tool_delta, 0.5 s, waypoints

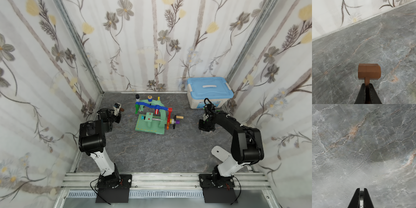R 341 839 445, -3 99 16, 97 7 -22, 6. L -290 825 585, 26 47 84, 91 18 -38, 6. Camera 897, 0 78 63, 100 0 0

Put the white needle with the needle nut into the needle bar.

R488455471523520478494 L501551435499501536494
